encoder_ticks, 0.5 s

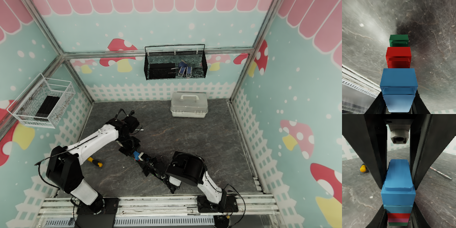R joints 65 124 34 82 10 2, 221 108 76, 56 82 -13, 82 -57 -1, 31. L joints -30 97 75 -70 14 -84, 234 126 118, -14 -18 -97, 82 -58 -1, 31. Camera -100 -79 898, 62 0 -79, -1 -100 -1
2790,3455,2440,2979,2163,2074,31,1704,3155,2905,1251,2203,1097,31

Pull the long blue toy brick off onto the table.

2788,3463,2440,2936,2160,2075,0,1704,3140,2928,1228,2207,1096,0
